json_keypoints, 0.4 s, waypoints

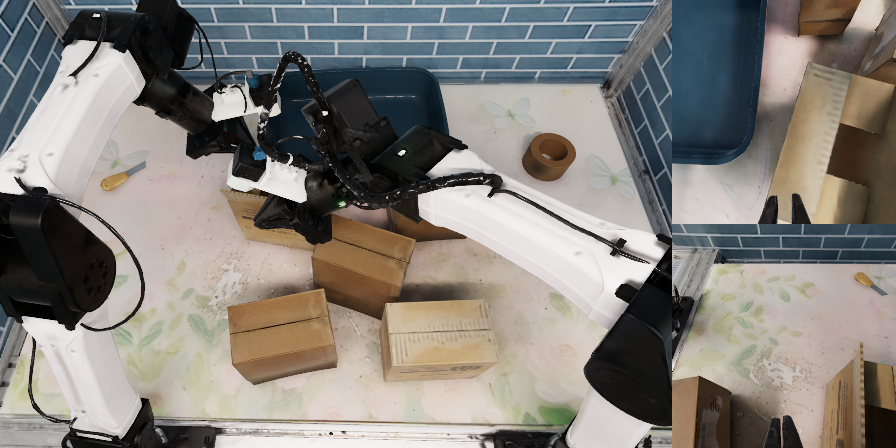R 277 123 213, -7 81 -58, 100 5 -5, 0. L 418 165 193, 9 -53 -84, -99 -11 -3, 7. Camera -2 10 715, 48 3 -88, 2 -100 -2
{"right": {"points": [285.4, 24.9, 282.4, 267.1, 122.0, 213.7, 287.0, 123.0, 212.7]}, "left": {"points": [407.8, 229.3, 293.9, 405.2, 163.9, 192.4, 431.6, 167.0, 193.3]}}

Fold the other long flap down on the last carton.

{"right": {"points": [290.2, 25.7, 265.7, 272.5, 120.9, 194.2, 292.5, 121.7, 193.2]}, "left": {"points": [399.0, 217.4, 276.9, 405.2, 156.4, 173.4, 424.8, 160.2, 174.2]}}
